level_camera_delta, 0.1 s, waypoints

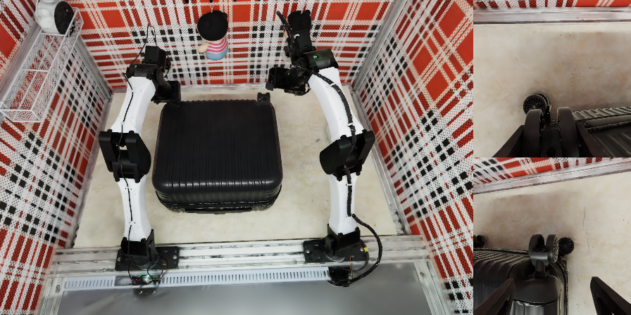R 140 671 667, -28 84 46, 96 28 6, 79. L -240 744 691, 10 89 45, 100 -9 -4, 45. Camera 930, 0 86 50, 100 1 0

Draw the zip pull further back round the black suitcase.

R500502500500500500501 L550514488497529499456
